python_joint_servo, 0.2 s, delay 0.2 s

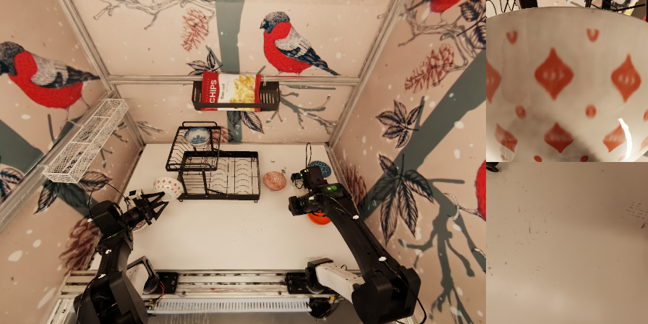R joints 11 63 57 -63 -5 0, 230 -243 161, 32 16 -93, 23 -97 -9, 40. L joints 34 50 14 17 79 -79, 248 266 192, 69 -72 -8, 15 3 99, 46. Camera -139 -32 861, 65 -1 -76, 0 -100 1
right.servo_j([0.191, 1.105, 0.997, -1.095, -0.089, -0.002])
right.gripper.move(0.040)
left.servo_j([0.586, 0.865, 0.251, 0.290, 1.387, -1.380])
left.gripper.move(0.046)

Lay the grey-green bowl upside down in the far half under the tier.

right.servo_j([0.117, 0.963, 0.783, -0.921, 0.085, -0.121])
left.servo_j([0.644, 0.956, 0.301, 0.220, 1.324, -1.498])
left.gripper.move(0.001)
